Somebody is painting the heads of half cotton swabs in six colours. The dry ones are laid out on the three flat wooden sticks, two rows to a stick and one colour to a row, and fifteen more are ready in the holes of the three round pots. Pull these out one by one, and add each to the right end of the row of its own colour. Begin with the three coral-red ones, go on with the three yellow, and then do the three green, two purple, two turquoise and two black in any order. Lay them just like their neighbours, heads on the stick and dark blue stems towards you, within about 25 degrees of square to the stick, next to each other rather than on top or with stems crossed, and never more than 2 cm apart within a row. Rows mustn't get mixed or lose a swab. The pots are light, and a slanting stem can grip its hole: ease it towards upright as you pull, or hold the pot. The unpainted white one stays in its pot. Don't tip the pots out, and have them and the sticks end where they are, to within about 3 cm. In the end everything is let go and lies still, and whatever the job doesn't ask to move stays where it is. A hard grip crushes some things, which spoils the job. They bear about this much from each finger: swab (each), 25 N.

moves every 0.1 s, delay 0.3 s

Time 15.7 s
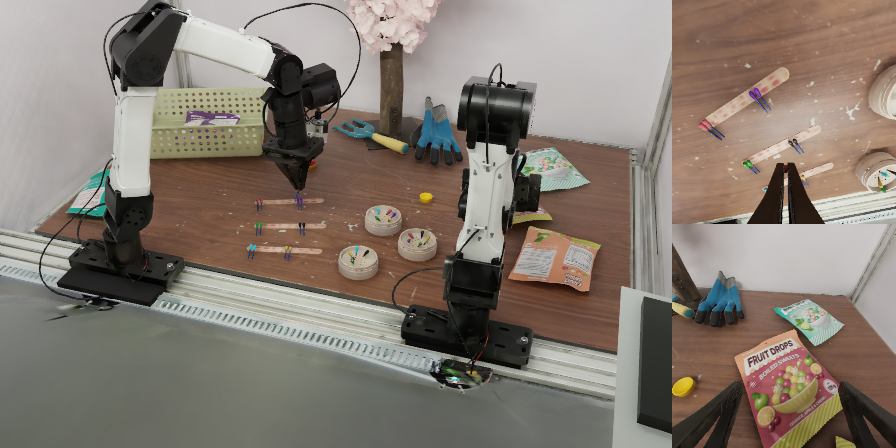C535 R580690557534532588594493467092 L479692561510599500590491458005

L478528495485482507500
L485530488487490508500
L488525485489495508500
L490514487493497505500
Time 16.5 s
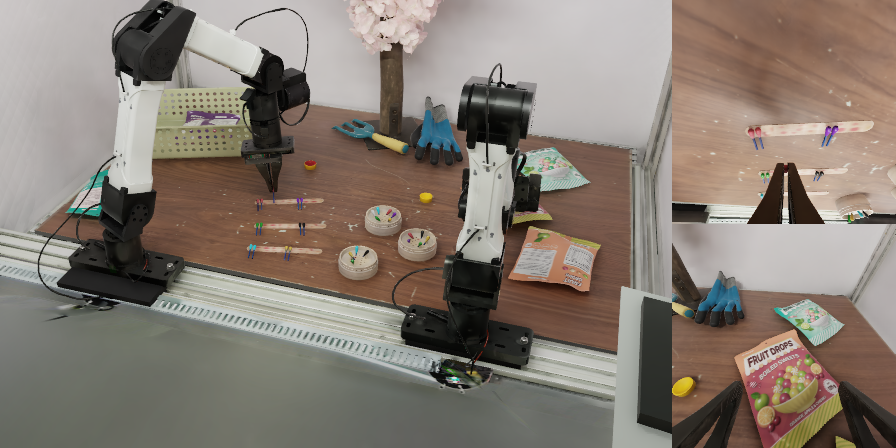C535 R580690557534532588594493467092 L467701571508599486600493503005

L491507491496499504500
L491506491496500503500
L492505492497500503500
L495502495
L498500499
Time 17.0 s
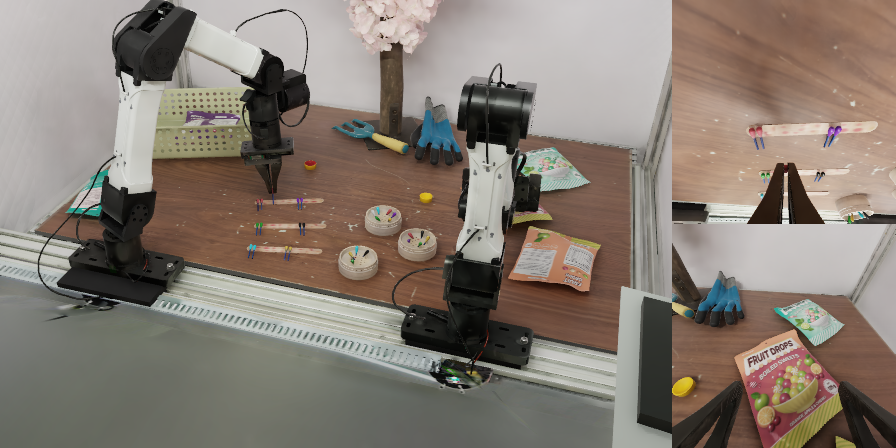C535 R580690557534532588594493467092 L466701570507599485600494504005

hold
hold
hold
hold
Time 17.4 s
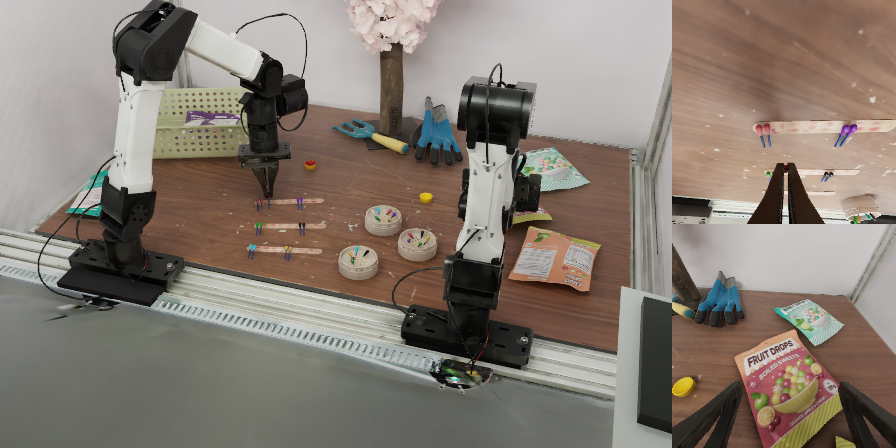C535 R580690557534532588594493467092 L465702569505598483600496504005

L499503504502500501500
L498506507503500503500
L498510510504500504500
L498512512505499504500
L500510515507499503500
L502509517508500502500
L502508516507500501500
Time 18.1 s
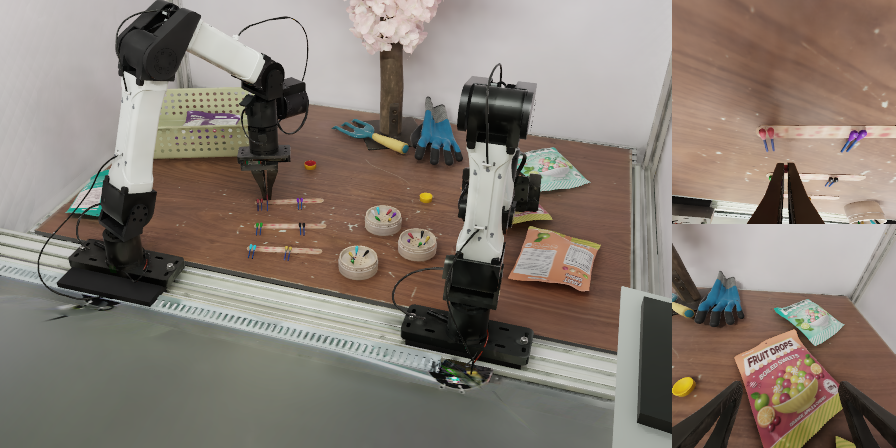C535 R580690557534532588594493467092 L464704569502598483600499504005

L502508514506500501500
L502507513506500501500
L502507512505500501500
L502504510505500500500
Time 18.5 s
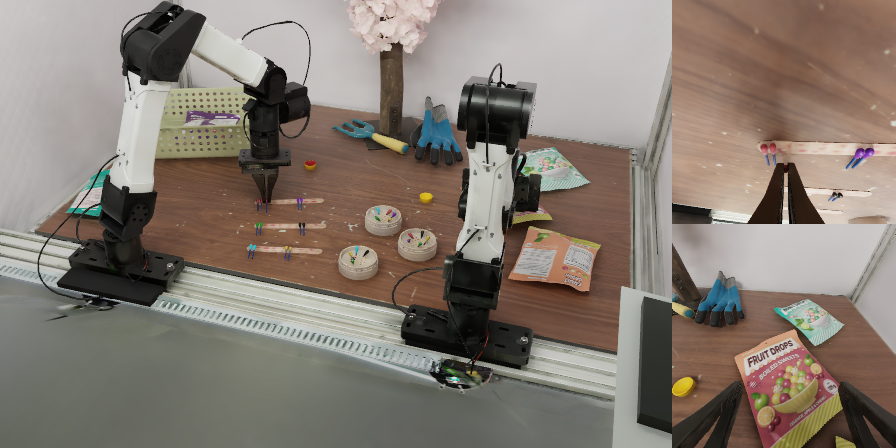C535 R580690557534532588594493467092 L464707571499599485600501504005

L502502509504500500500
L502501508504500499500
L502501508504500499500
L502501508504500500500
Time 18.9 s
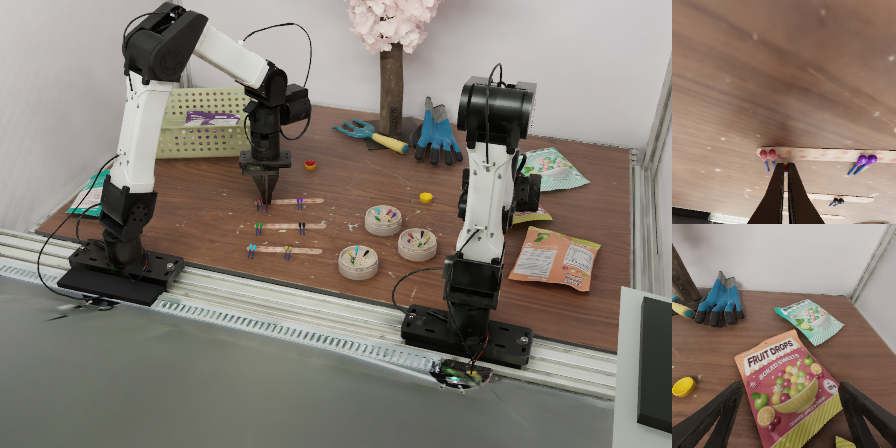C535 R580690557534532588594493467092 L464708571499599486600502504005

L502501508504500500500
L502501508504500500500
L502501508504500499500
L502501506503500499500
L501501504
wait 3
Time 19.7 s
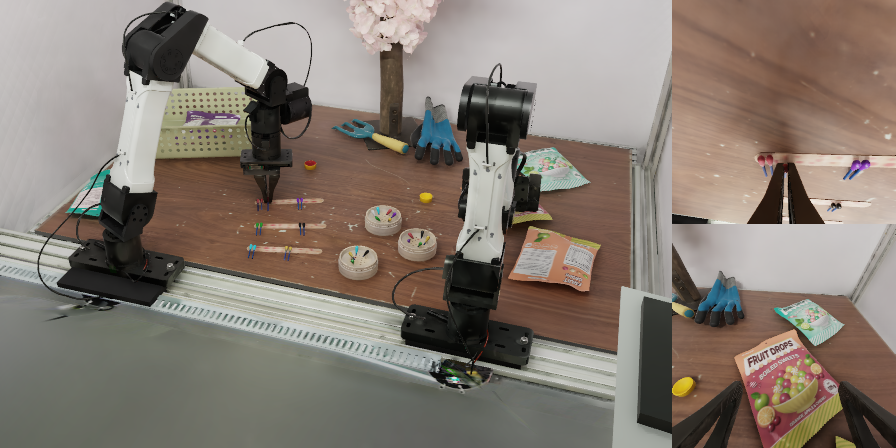C535 R580690557534532588594493467092 L464708573499599489600501504005

hold
L499500498
L499500498
L499500498
L499500498
L499500498
L499500498
L500500498
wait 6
L500500499499500501514
L500500499499500501506
L500500499
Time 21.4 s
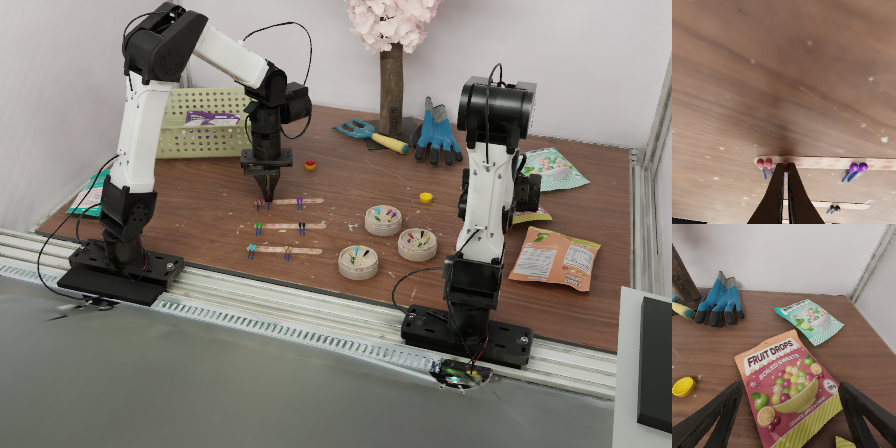C535 R580690557534532588594493467092 L464708574500600490600501504005

L501499500500500500495
L502498501
L502498501
L502498502
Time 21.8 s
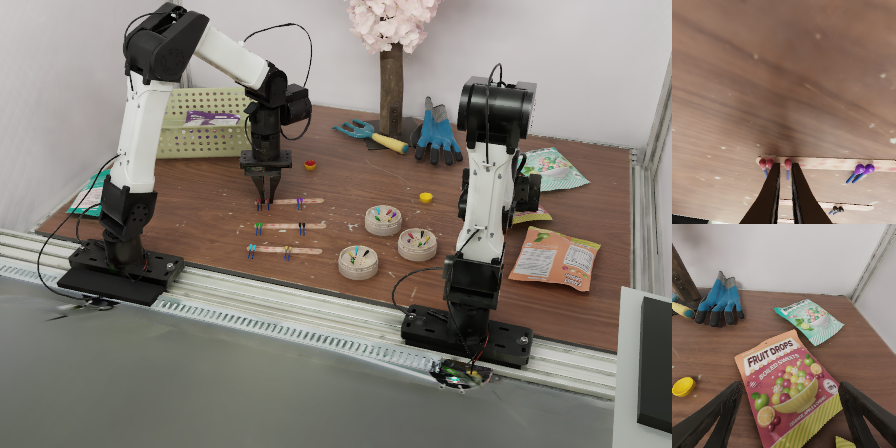C535 R580690557534532588594493467092 L464708573498599489600502504011

L502498502
L502498502
L502498502
L502498502
L501499502
L501499501
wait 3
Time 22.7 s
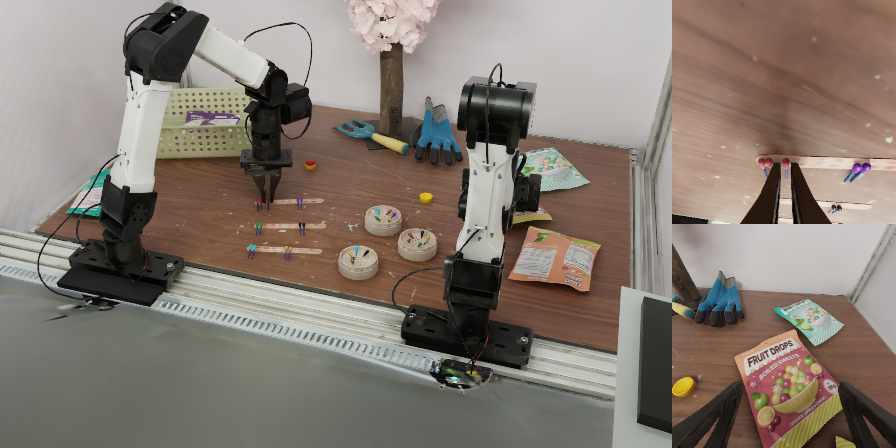C535 R580690557534532588594493467092 L464708574499599489600502504011

L501493501502500498500
L503487503504500496500
L508472506508500492506
L512458508511501488506
L529451503513510487500
L543452497513518488500
L564469485511533493500
L573485477509543498500
L575497475508548502500
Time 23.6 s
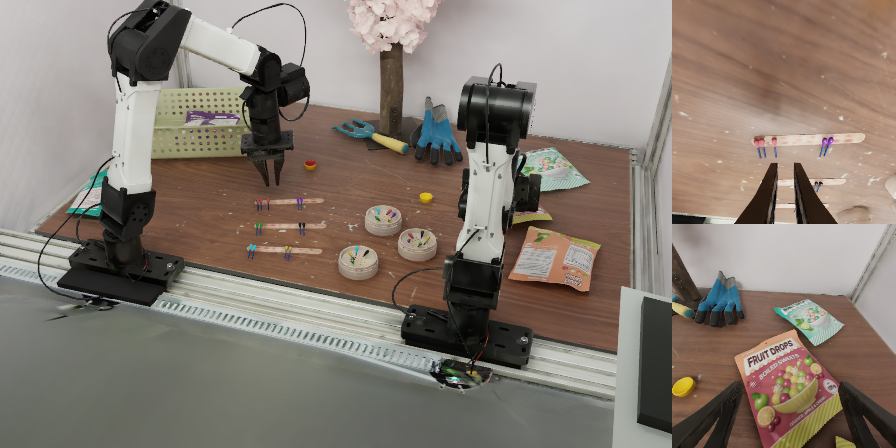C535 R580690557534532588594493467092 L469698575508600498600492501016

L572505475508549505500
L567504476509550505500
L566500477510550503500
L558500479510548502500
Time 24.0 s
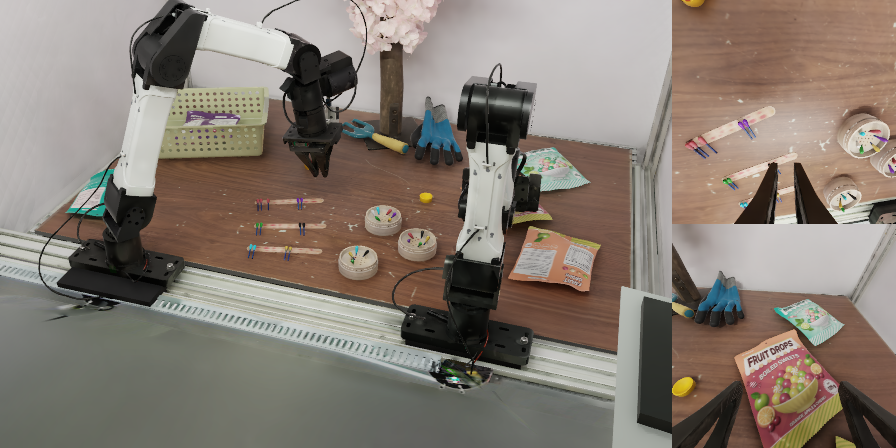C535 R580690557534532588594493467092 L494691567515599501591487460016

L550503481509545503500
L533512486507537504500
L522519490506530505500
L507522495504520505500
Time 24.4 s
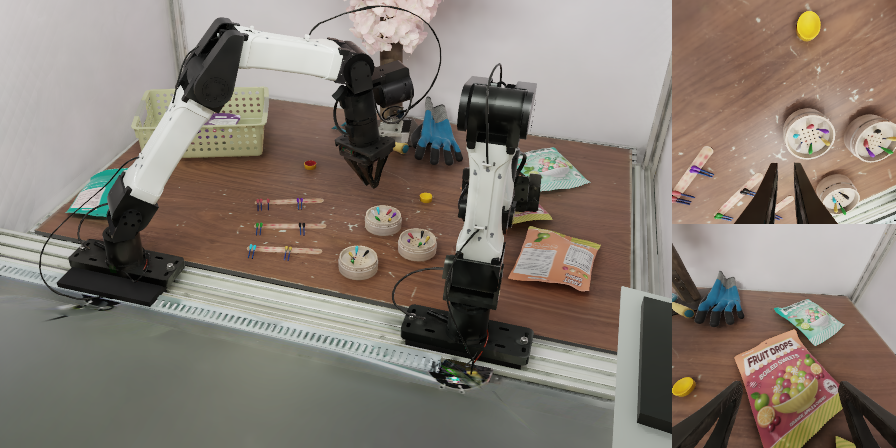C535 R580690557534532588594493467092 L517691558516599502562492422016

L503519500504513502500
L503511502503507500500
L502507501503505500500
L504503502503503499500
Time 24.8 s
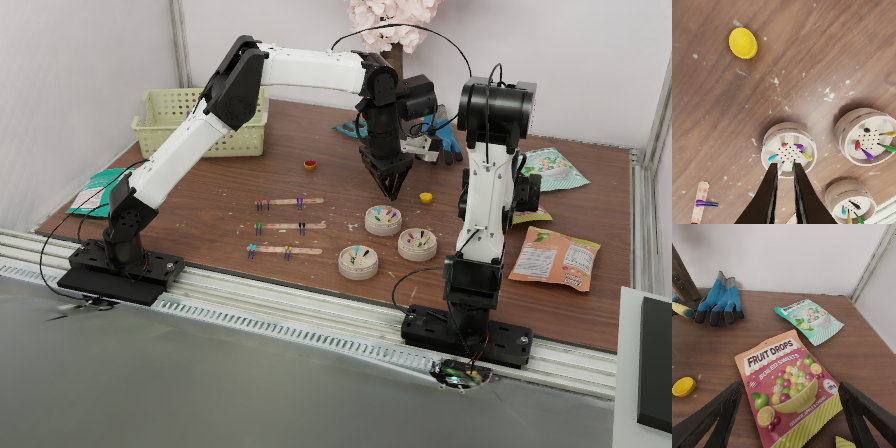C535 R580690557534532588594493467092 L524695554512599502539497408016

L505503502502503498500
L505503501502503498500
L505503501502503498500
L503503501
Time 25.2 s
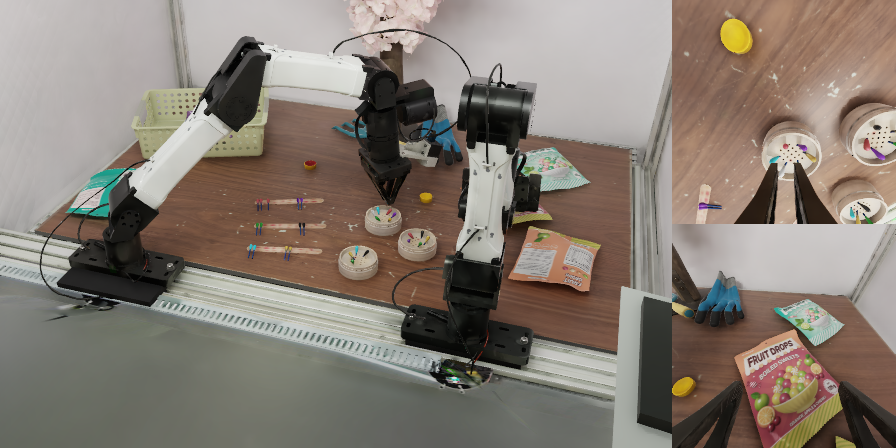C535 R580690557534532588594493467092 L523697554511599502536498407016

L502502500
hold
hold
hold
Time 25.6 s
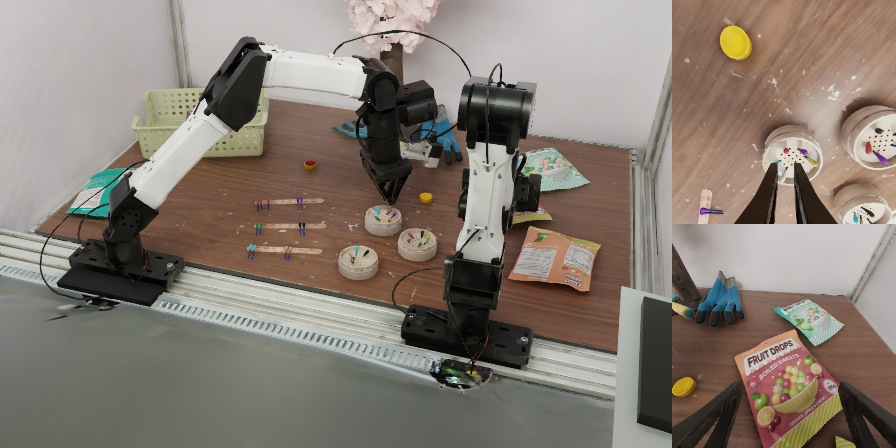C535 R580690557534532588594493467092 L524698555512599503534499406016

hold
hold
hold
L500501500
